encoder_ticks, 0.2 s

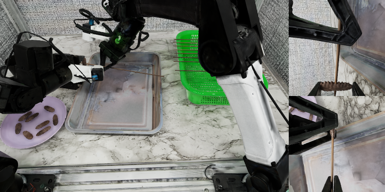R joints 41 130 118 -58 -32 -20, 332 102 129, -13 59 -80, 89 -28 -35, 2. L joints -23 73 22 30 -8 83, 347 177 131, 90 -26 -36, -36 3 -93, 41. Camera -124 -39 500, 66 2 -75, 0 -100 -2
2512,3525,3396,1387,1680,1819,2,1781,2884,2301,2386,1955,2997,41

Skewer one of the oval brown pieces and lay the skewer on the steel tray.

2512,3523,3395,1389,1677,1816,0,1758,2895,2306,2389,1939,2982,40
